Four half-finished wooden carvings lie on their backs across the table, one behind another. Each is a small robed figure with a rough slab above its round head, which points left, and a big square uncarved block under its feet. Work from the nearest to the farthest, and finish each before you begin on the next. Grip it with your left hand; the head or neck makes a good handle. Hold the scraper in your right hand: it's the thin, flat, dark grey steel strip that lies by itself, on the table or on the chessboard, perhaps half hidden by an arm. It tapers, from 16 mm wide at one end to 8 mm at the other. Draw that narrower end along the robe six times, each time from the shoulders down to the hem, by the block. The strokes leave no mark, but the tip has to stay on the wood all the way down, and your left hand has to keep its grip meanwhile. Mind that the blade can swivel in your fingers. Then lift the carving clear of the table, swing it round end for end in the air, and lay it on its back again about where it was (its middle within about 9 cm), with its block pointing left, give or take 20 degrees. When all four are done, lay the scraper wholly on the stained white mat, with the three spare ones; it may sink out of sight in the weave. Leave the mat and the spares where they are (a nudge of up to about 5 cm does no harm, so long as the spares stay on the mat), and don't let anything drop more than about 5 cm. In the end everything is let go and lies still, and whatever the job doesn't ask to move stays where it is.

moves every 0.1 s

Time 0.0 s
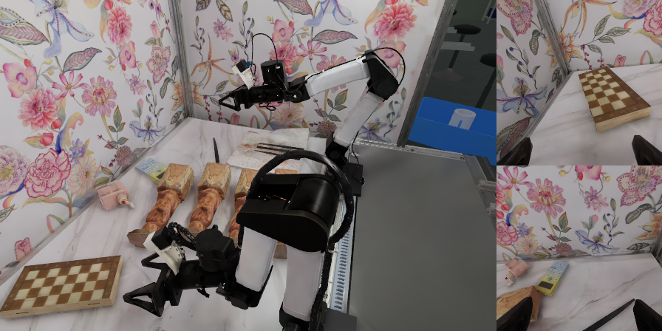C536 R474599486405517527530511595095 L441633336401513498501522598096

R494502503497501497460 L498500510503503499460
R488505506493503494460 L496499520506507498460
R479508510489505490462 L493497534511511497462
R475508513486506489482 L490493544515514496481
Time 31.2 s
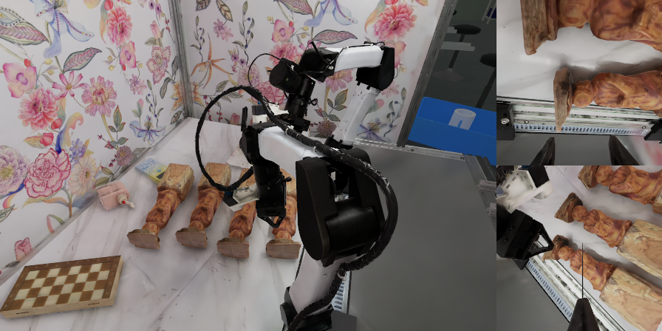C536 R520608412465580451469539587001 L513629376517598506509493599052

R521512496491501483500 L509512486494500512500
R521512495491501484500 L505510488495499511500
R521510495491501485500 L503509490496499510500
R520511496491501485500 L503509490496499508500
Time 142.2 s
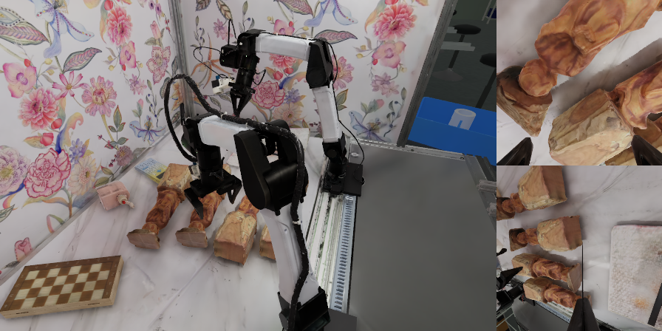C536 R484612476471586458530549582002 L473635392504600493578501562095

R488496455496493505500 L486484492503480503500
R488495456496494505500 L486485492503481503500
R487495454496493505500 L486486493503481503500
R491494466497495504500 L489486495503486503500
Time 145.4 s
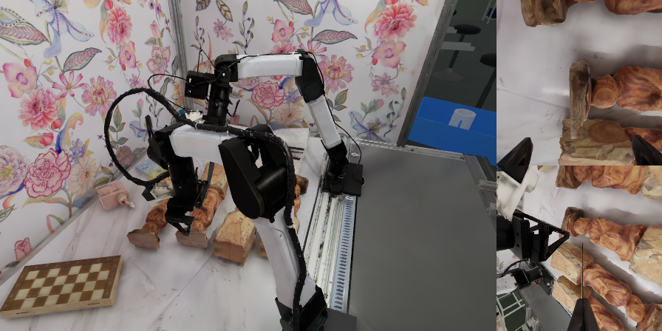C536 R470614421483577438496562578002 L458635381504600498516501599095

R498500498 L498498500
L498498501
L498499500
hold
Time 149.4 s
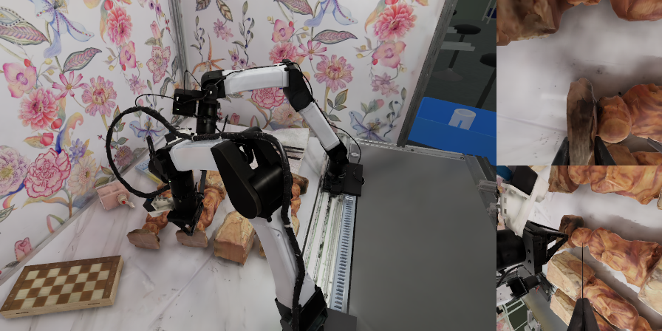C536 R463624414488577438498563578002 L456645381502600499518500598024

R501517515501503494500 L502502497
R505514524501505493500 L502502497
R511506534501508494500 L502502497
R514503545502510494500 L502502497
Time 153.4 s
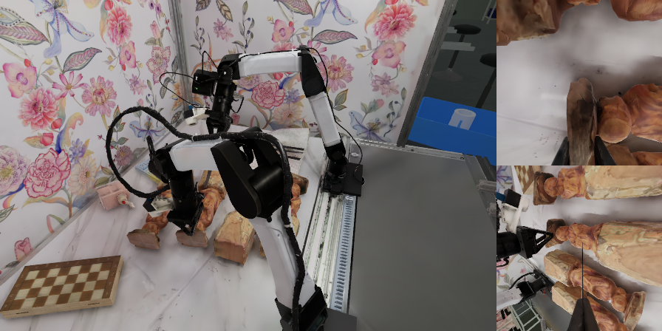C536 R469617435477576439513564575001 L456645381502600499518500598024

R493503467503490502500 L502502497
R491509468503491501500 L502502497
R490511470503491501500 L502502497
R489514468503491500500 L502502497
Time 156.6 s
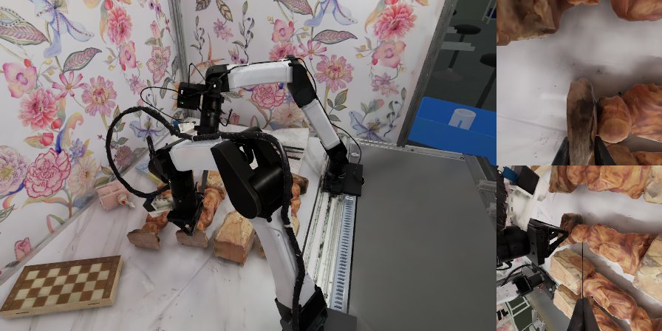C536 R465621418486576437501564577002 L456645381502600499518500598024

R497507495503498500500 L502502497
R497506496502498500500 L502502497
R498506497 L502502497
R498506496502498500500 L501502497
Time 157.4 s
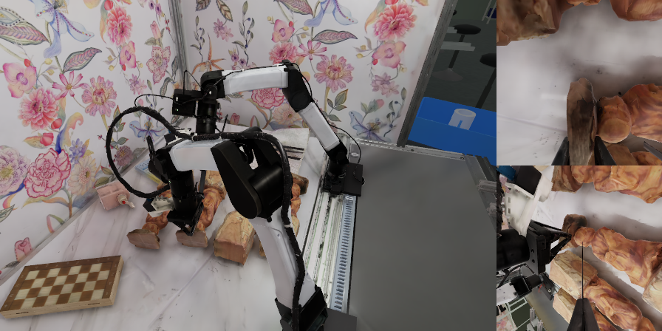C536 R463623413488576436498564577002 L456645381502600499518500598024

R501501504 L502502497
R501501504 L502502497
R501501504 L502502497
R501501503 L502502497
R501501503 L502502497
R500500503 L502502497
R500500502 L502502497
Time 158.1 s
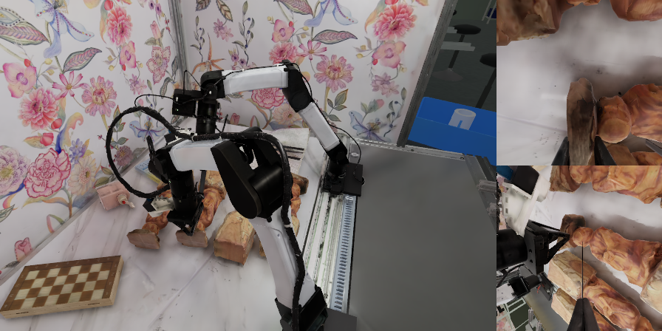C536 R463624414488577437498563578002 L456645381502600499518500598024

L502502497
L502502497
L502502497
R500508504501500498500 L502502497
R500516508501501495500 L502502497
R502517516501503494500 L502502497
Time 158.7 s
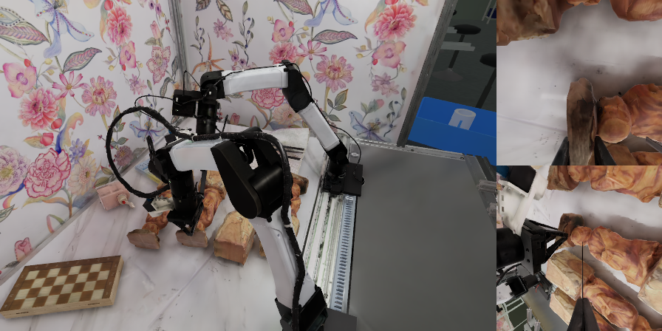C536 R463625414489578438498562578002 L456645381502600499518500598024

R504516523501505493500 L502502497
R508511534501508493500 L502502497
R512506540500509493500 L502502497
R516504546502511493500 L502502497
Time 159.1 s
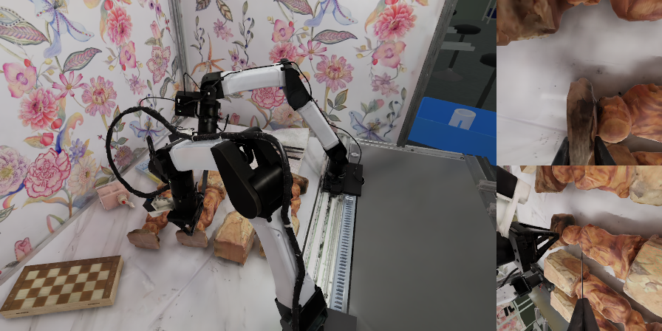C536 R464626422489575435506566575001 L456645381502600499518500598024

R518503551504512493500 L502502497
R520503550505512493500 L502502497
R521504547505512493500 L502502497
R521502539505510494500 L502502497
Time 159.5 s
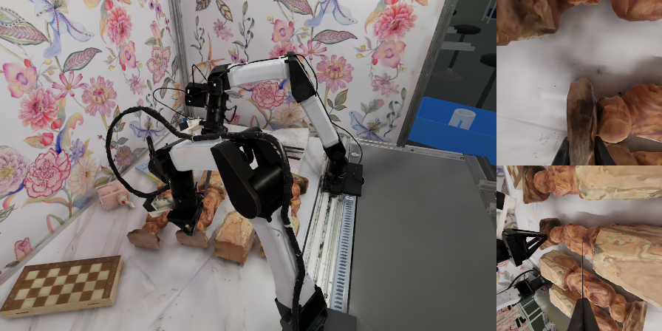C536 R466626437484576437518565574001 L456645381502600499518500598024

R520498531504508496500 L502502497
R518483514504504502500 L502502497
R517472506506502506500 L502502497
R514475502505501505500 L502502497
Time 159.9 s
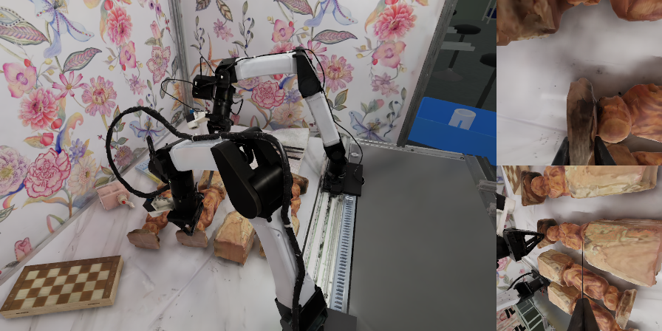C536 R470621441479577440519563575001 L456645381502600499518500598024

R505483486503496504500 L502502497
R498494472501493502500 L502502497
R494499466501491502500 L502502497
R490504460500490501500 L502502497
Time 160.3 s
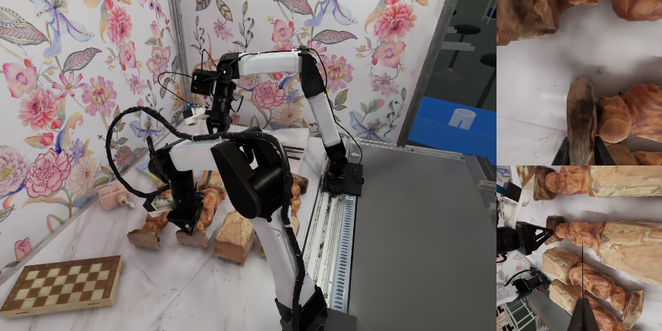C536 R470617434479578440510562577001 L456645381502600499518500598024

R488509461500490500500 L502502497
R486510462500491500500 L502502497
R487514461500491500500 L502502497
R488516461500491499500 L502502497
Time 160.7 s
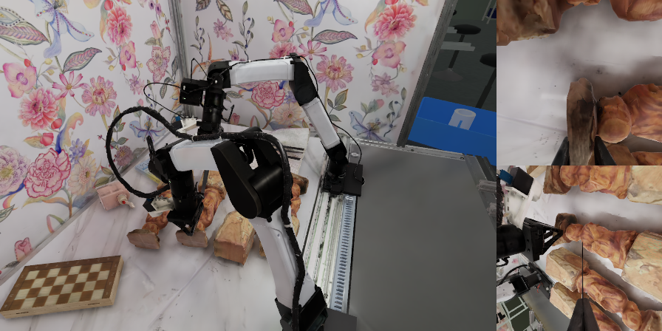C536 R465620421485577438500562578001 L456645381502600499518500598024

R490515468500493499500 L502502497
R493519484500497496500 L502502497
R497523498500500494500 L502502497
R500519512500504494500 L502502497
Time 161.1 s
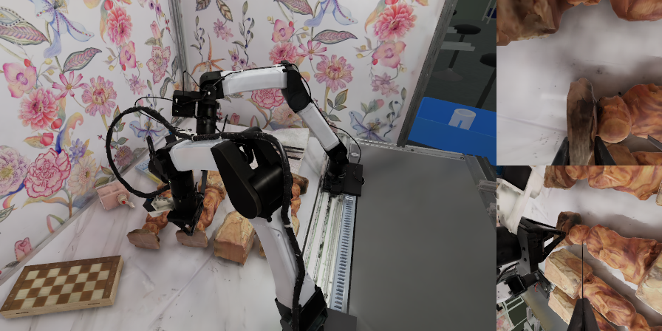C536 R464625415490578438498562578002 L456645381502600499518500598024

R502514521500506494500 L502502497
R507508533500509494500 L502502497
R511503541501510494500 L502502497
R515502548503512494500 L502502497
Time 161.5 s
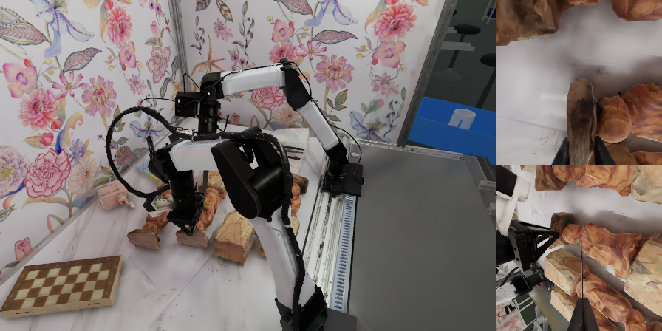C536 R464627422489575435506566575001 L456645381502600499518500598024

R517503551505513494500 L502502497
R519503549505513494500 L502502497
R519504547505512494500 L502502497
R518502540505511495500 L502502497
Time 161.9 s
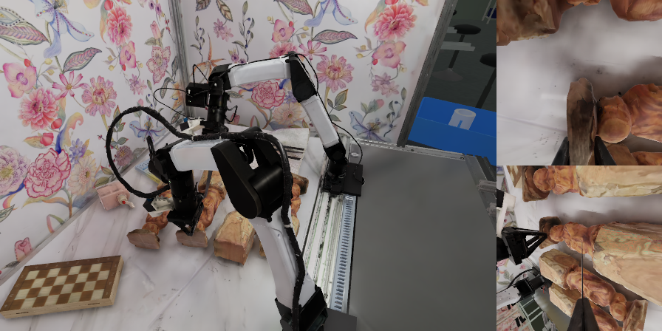C536 R467626437484576437518565574001 L456645381502600499518500598024

R517499532504509496500 L502502497
R516483514504504502500 L502502497
R516472506506502506500 L502502497
R513474502505501505500 L502502497
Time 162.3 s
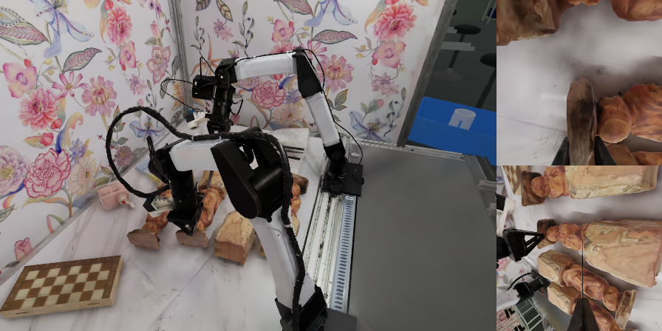C536 R470621441479577440519563575001 L456645381502600499518500598024

R506482486503497504500 L502502497
R498493472501493502500 L502502497
R494498466501491501500 L502502497
R490503460500490501500 L502502497
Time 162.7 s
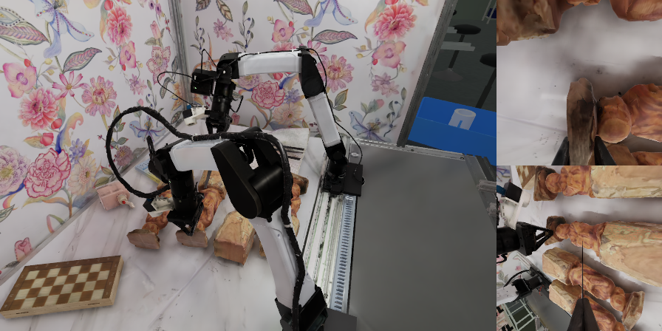C536 R469617434479578440510562578001 L456645381502600499518500598024

R489509461500490500500 L502502497
R489511463500491500500 L502502497
R487514462500491500500 L502502497
R487516461500491500500 L502502497
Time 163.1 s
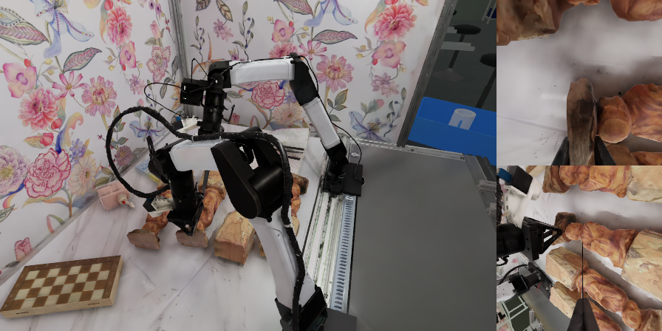C536 R466620421485578439501562578001 L456645381502600499518500598024

R489515468499493499500 L502502497
R493520483500497496500 L502502497
R496523497500500494500 L502502497
R500518511500503494500 L502502497
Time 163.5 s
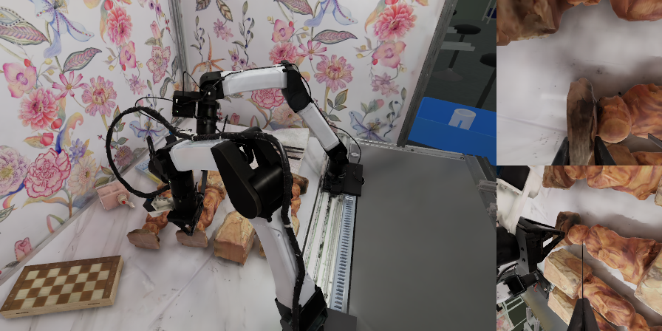C536 R464626415490578438498562579002 L456645381502600499518500598024

R503513520500506494500 L502502497
R507506532500508494500 L502502497
R511504542501511494500 L502502497
R515502549504512494500 L502502497
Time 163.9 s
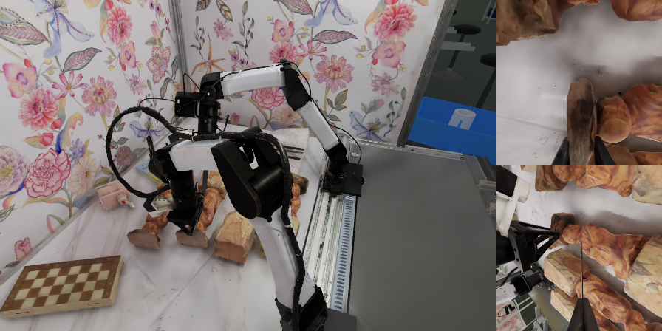C536 R464627422489575435506566575001 L456645381502600500518500598024

R518503552505513493500 L502502497
R518503550505513494500 L501502497
R520504547505512493500 L502502497
R519502539505511495500 L502502497
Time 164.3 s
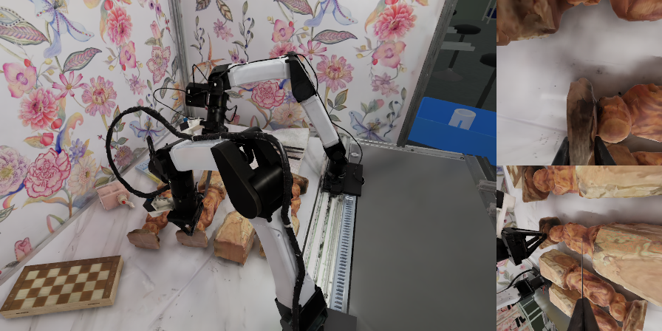C536 R467626437484576437518565574001 L456645381502600500518500598024

R518498532504509496500 L502502497
R517484514504504501500 L502502497
R516472507505502505500 L502502497
R514475502505501505500 L502502497
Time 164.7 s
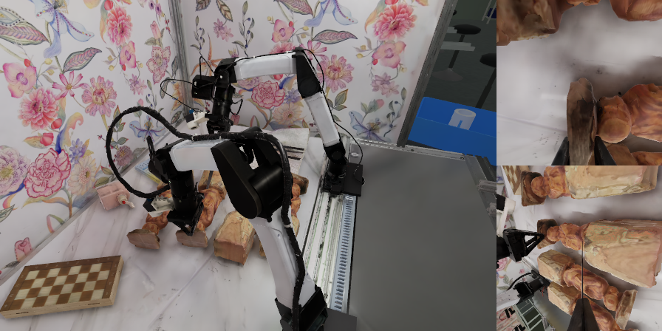C536 R469621441479577440519563575001 L456645381502600500518500598024

R506483486503497504500 L502502497
R499493471501493503500 L502502497
R495499466501491501500 L502502497
R497487481500494501500 L502497498497500499490
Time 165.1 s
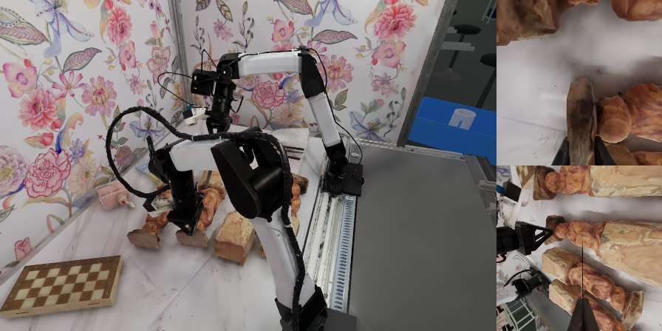C536 R469617434479578440510562578001 L456645381502600500518500598024

R500476502 L502491499494500500490
R504479511 L502491499495500500490
R506485524501504498500 L500488491493499500490
R510497533502505496500 L500485485493499500490
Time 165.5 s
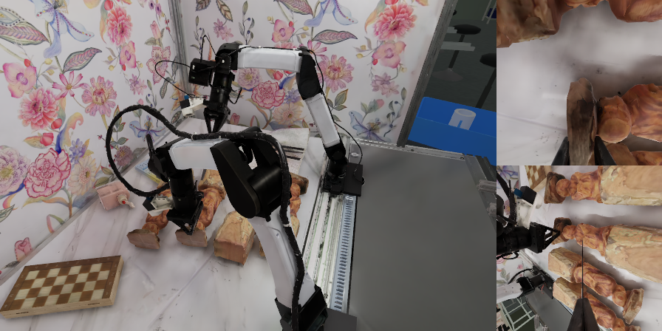C536 R469610437477578441509562578001 L456645382502600498518501598024

R510499538503506496500 L500483481492500501490
R508498543504507498500 L498483470492500501490
R507497543505507500500 L495483459492500501490
R508498544505507501500 L492482448492501501490
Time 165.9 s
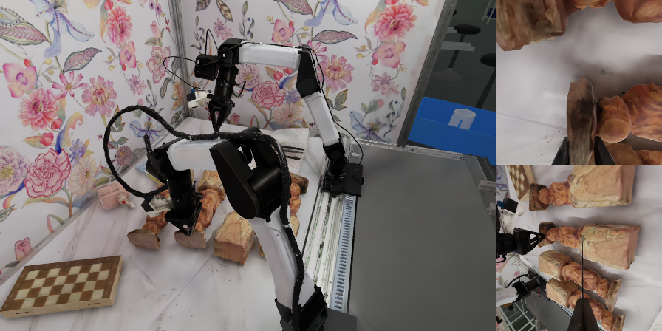C536 R470611451474580446517559579001 L455645379503600498519502598024

R507497531504504501500 L494482452492500501490
R507496531504504501500 L492482453492500502490
R508494533504504501500 L489484455493501503490
R508494540505506502500 L487484451493501503490
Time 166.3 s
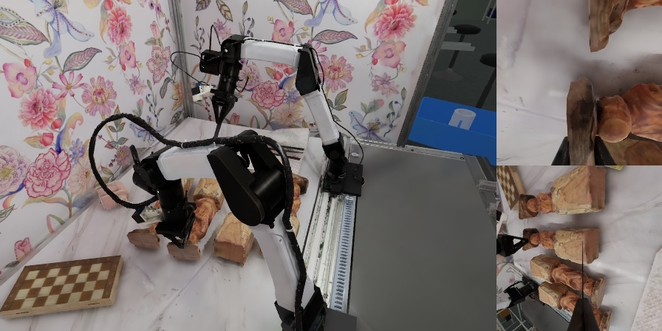C536 R471610463471582451521556580001 L453644369505600496520503598024

R506495532503505502500 L488484458493501503490
R507498533504505501500 L487484459493501504490
R506497534504505501500 L486484460494502504490
R506497540504506501500 L484484456494502504490
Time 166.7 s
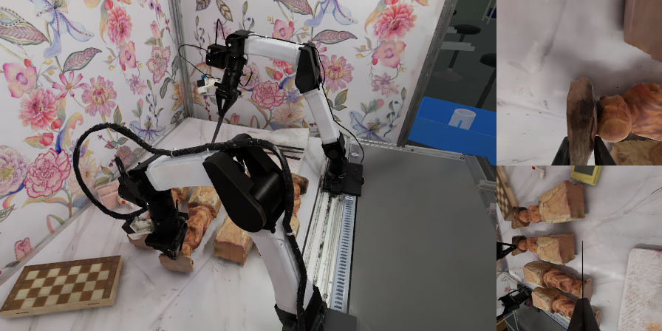C536 R472609474466583457525553581002 L449644360506600496522503598024

R505499532503505501500 L487483462494501504490
R505503533503505499500 L486483461494501505490
R504506530503504498500 L485483461494501505490
R503505529502504499500 L485484461494501505490
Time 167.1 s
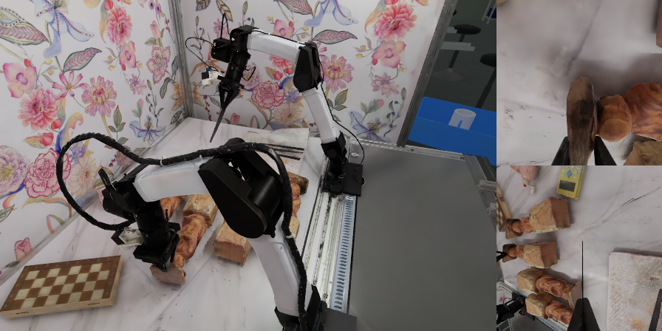C536 R473608485462584462529550582002 L446644352506600496523502597024

R503505520501503499500 L485486462495501505490
R504504511 L486489466496501505490
R501503503 L489489474497501505490
R500503500 L490492479498500505490
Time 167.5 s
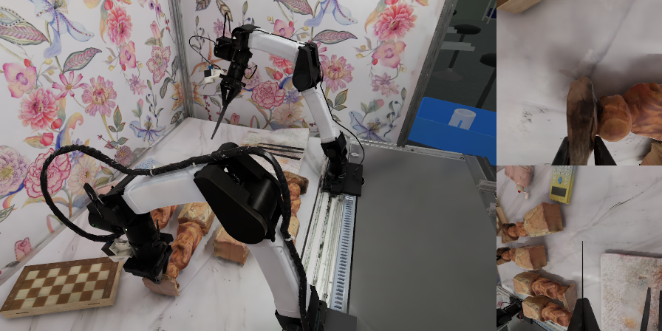C536 R474609490461585464531549581002 L443645346507600497524501597024

R500503500 L492495483499500505490
R500504500 L493494485498499505490
R500503500 L493496485499499504490
R500502500 L493499485499498503490
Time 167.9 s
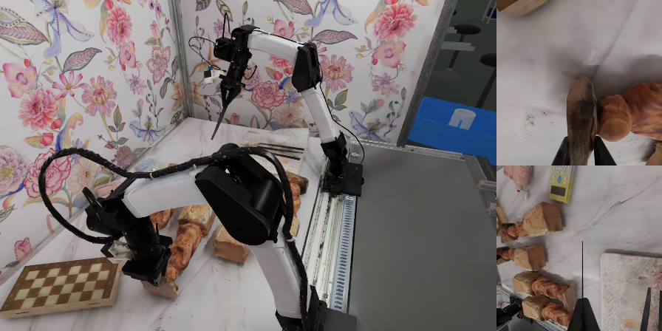C536 R474609490461585464532549581002 L443646345505600499526500597024

L497499486499498503490
L500499487499497503490
L502499488498497502490
L501499489498498501490
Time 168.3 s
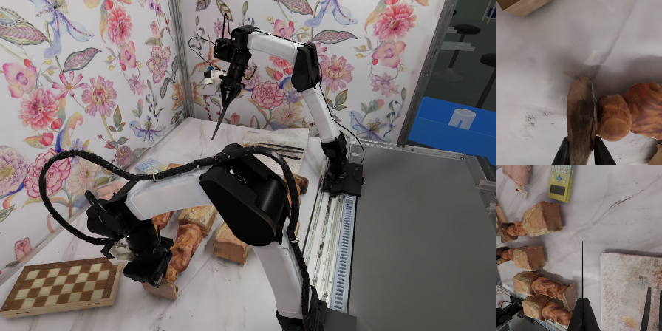C536 R474610490462585464532549581002 L443646344503600500526499597023

L501499489497498500490
L501499489497498500490
L501499489497498500490
L501499489497498500490
L501499489497498500490
L501499489497498500490
L501499489497498500490
L500499489497498500490
L500499489497498500490
L501499489497498500490
L501499489497498500490
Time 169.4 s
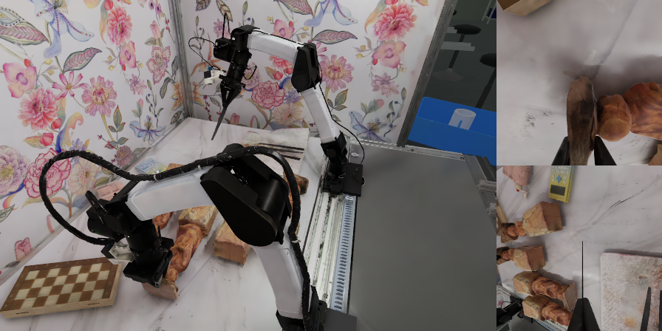C536 R474610490462585464532549581002 L443646344503600501526499597023

L501499489497498500490
L500499490497498500490
L500499490497498499490
L500496489497498499540
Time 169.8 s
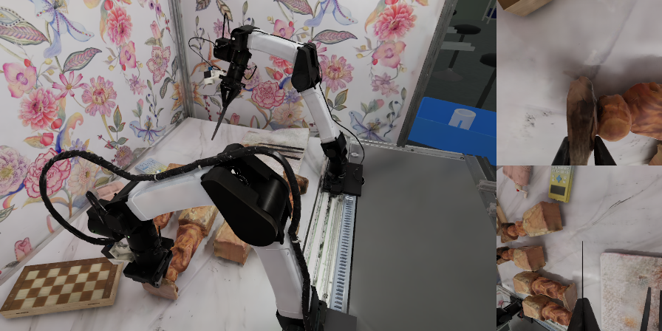C536 R474610490462585464532549581002 L444646344503600500526499597027

L500493489497498500540
L500483491498495500540
L499474502501495501535
L497463510503491502529
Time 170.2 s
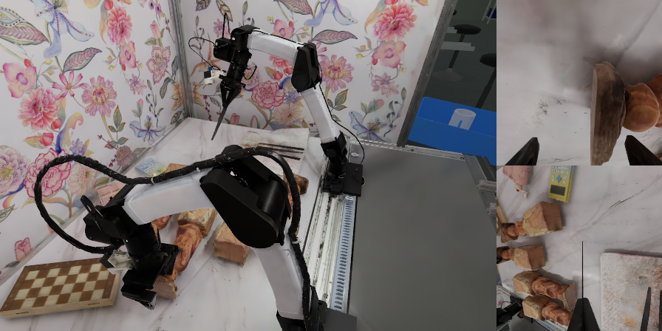C536 R474610490462585464532549581002 L445644339507600494522504598088

L493455514504486504513
L494457520504481505500
L499464523504478504500
L503474528504475503500
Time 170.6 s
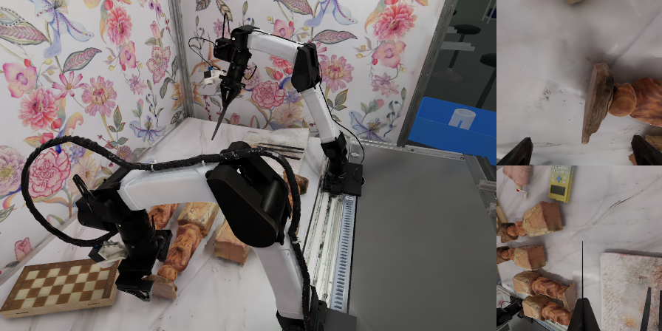C536 R474610490462585464532549581002 L444636341507600495505505600095

L503480532504473504500
L502483534504471504500
L500485535504470505500
L499485535505470505500
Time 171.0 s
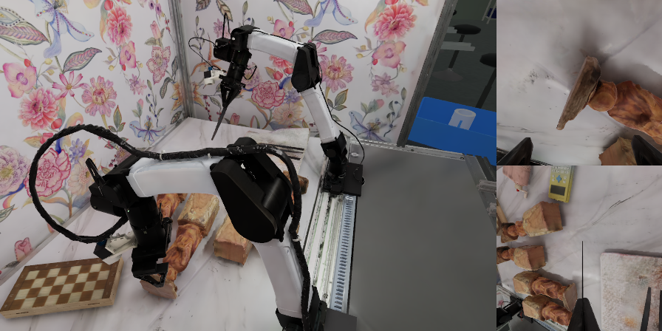C536 R474610490462585464532549581002 L447635347507600495480507598095

L499487535505469504500
L499489535505469504500
L500491535505469503500
L501494536505469503500
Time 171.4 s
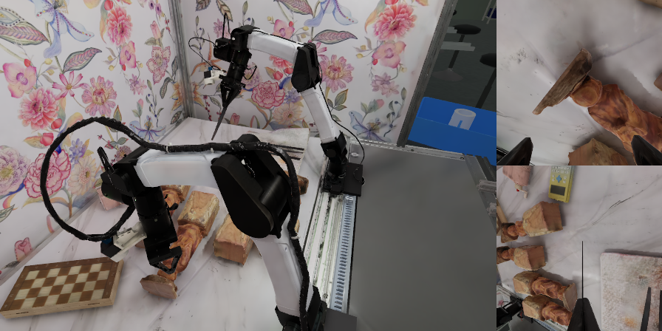C536 R474610490462585464532549581002 L449635353506600495454507588095

L501496536505469503500
L500498537505469503500
L499499538506469504500
L498498539506469505500
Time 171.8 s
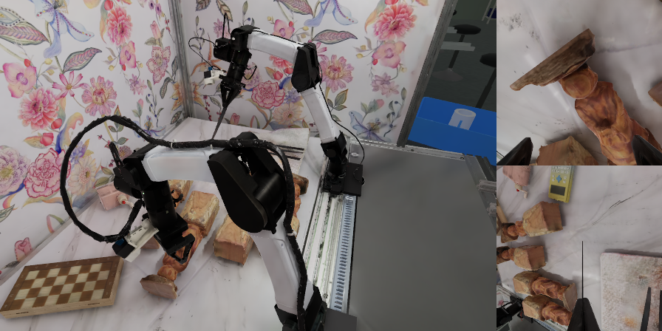C536 R474610490462585464532549581002 L451637360507600494431509572095

L499497539506470505500
L499495539506470504500
L498494538506471504500
L497492532507477504500
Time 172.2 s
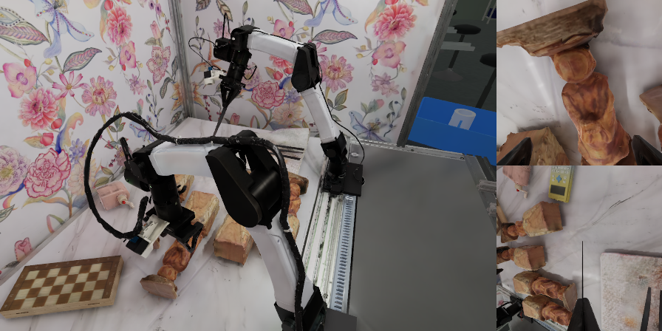C536 R474610490462585464532549581002 L452639367505600495415507552095

L499492529507480503500
L499491527506483503500
L500492528506484502500
L500492528506486502500
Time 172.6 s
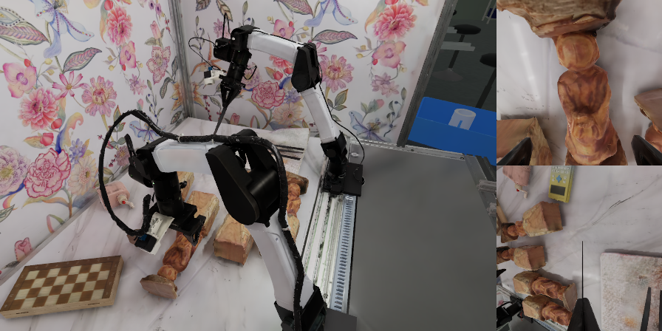C536 R474610490462585464532549581002 L453640370504600496407505537095

L501492526506487502500
L501492525506487502500
L501491525506488502500
L500491523506492502500
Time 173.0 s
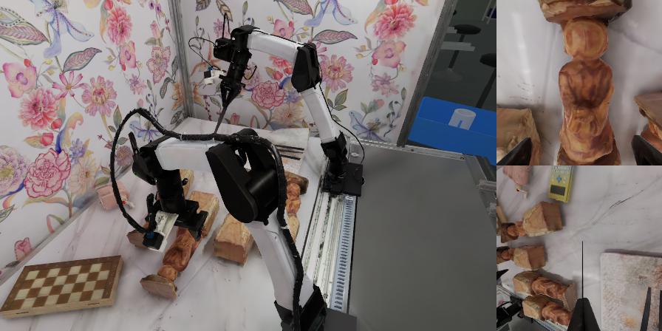C536 R474610490462585464532549581002 L454640373503600496404504527095

L499491521506495501500
L499491518506497501500
L499491518506498501500
L500490517506499501500
